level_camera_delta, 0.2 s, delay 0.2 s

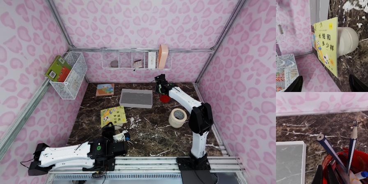R 191 707 617, 11 73 67, 99 -4 -12, 8. L -163 698 279, -7 48 87, 7 88 -48, 78. Camera 880, 0 77 64, 100 0 0

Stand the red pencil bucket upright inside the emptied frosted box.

R450447495514489503492 L500500500500500500501
